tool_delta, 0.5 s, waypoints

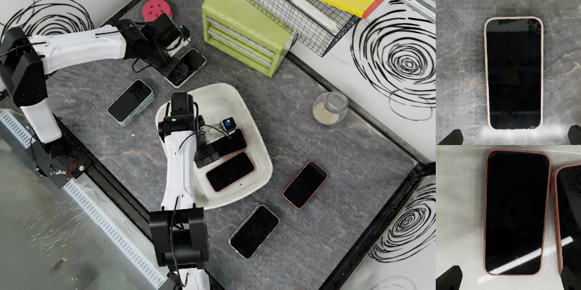R -32 840 211, 32 94 9, 37 -4 -93, 93. L -149 828 468, 22 95 24, 73 0 -68, 94. Camera 902, 0 97 24, 100 0 0

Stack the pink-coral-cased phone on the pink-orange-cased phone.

R502503486502500503501 L501501500500500500501
